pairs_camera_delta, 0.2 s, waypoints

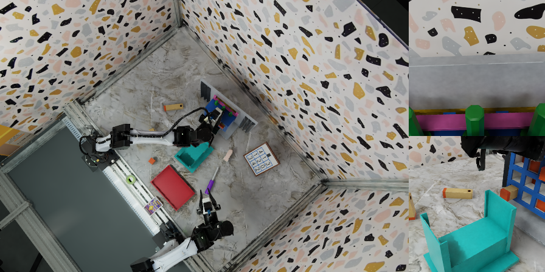R 2 244 1253, -22 -92 32, 97 -22 3, 28. L 71 -108 1313, 62 -70 37, 77 63 -9, 22. Camera 1508, 0 -16 -99

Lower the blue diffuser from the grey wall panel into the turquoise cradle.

R: position x=+0 y=+0 z=+0 rotation rx=+0.0 ry=+0.1 rz=+0.0 grip=-1 | L: position x=+0 y=-5 z=-32 rotation rx=+1.4 ry=+2.6 rz=+0.1 grip=-22
